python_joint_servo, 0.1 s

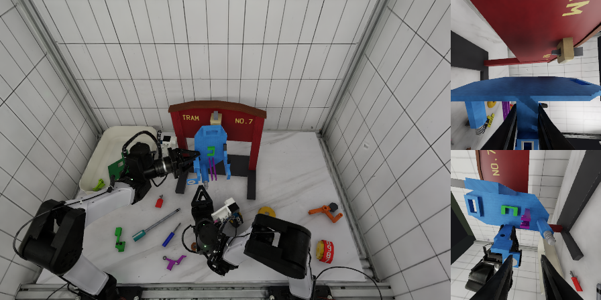R joints 69 109 40 80 62 78, 284 14 182, 99 12 9, 9 -4 -100, 41. L joints -21 93 54 34 45 -80, 385 34 246, 41 -91 -7, -5 -10 99, 28. Camera -120 -62 880, 64 0 -76, 0 -100 0
right.servo_j([1.196, 1.898, 0.693, 1.389, 1.075, 1.367])
right.gripper.move(0.041)
left.servo_j([-0.360, 1.629, 0.941, 0.587, 0.788, -1.403])
left.gripper.move(0.028)

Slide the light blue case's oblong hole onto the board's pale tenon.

right.servo_j([1.199, 1.968, 0.708, 1.410, 1.165, 1.457])
right.gripper.move(0.042)
left.servo_j([-0.339, 1.654, 0.926, 0.693, 0.892, -1.462])
left.gripper.move(0.000)
